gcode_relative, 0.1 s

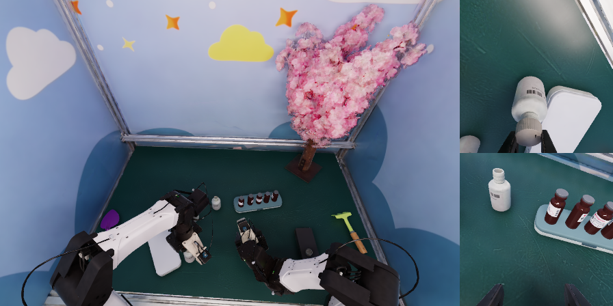R 272 -63 69, 86 22 -45, 33 -93 19, 54. L 210 148 97, -10 4 -99, -73 68 10, 22. Camera -56 -1 860, 68 0 -73, -1 -100 0

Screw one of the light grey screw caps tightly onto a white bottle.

T1 G91 G1 X6.1 Y-11.8 Z-4.1 A-3.2 B2.3 C0.0 S54.4
T2 G91 G1 X-2.4 Y1.8 Z-3.4 A0.0 B-0.3 C-0.1 S0.0
